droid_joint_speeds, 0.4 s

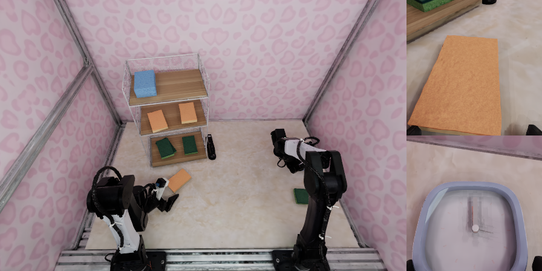R joints 2 120 81 -39 44 75, 422 -407 50, 16 -68 -71, -98 -21 -2, 92. L joints 5 107 6 69 42 22, 287 216 13, 68 -60 -41, -65 -76 3, 84. Camera -113 57 894, 64 0 -77, -1 -100 -1

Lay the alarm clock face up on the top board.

[-0.08, 0.02, 0.00, 0.08, -0.02, -0.10, 0.00, -0.01, 0.14, 0.01, 0.14, 0.00, -0.01, 0.08]
